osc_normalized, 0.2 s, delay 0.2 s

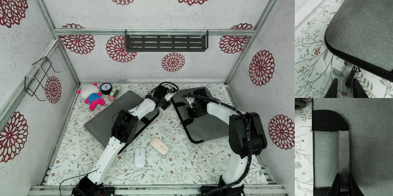R 427 -225 56, 39 10 -92, 25 -97 0, 13. L 557 -88 21, 55 -44 -71, -76 -62 -19, 24. Camera -118 56 873, 64 -1 -77, -1 -100 0

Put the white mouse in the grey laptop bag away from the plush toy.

[-0.021, -0.002, 0.000, -0.009, 0.023, 0.013, 1.00, -0.207, 0.150, 0.185, -0.005, 0.139, 0.140, 0.39]
